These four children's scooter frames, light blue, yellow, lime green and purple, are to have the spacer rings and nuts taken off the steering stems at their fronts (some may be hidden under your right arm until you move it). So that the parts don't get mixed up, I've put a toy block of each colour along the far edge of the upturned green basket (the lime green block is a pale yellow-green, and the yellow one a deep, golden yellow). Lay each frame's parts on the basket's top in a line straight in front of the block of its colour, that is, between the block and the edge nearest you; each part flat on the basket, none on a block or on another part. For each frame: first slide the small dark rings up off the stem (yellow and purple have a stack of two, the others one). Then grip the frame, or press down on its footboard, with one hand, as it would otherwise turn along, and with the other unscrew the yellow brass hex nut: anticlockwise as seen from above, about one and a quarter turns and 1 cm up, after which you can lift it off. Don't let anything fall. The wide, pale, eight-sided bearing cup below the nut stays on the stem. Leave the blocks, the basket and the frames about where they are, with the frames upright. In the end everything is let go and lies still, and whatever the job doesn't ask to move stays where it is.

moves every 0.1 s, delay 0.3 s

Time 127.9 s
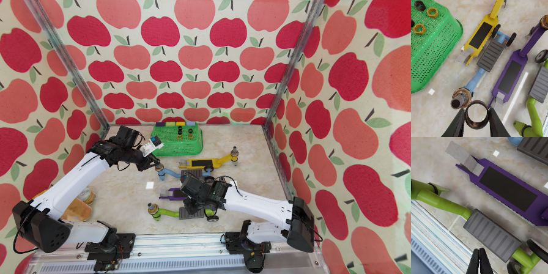C549 R488690320459589519577523560000 L451667364551579533558496419027

L497516595503473501490
L495520592502474501490
L494521590502474501490
L493520579502476501490
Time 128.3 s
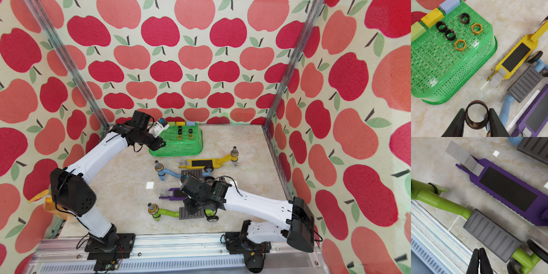C549 R488690320459589519577523560000 L453671393540580544576498434027

L491519568501478501490
L489518550500482501490
L488518540499484502490
L486526525497488502490
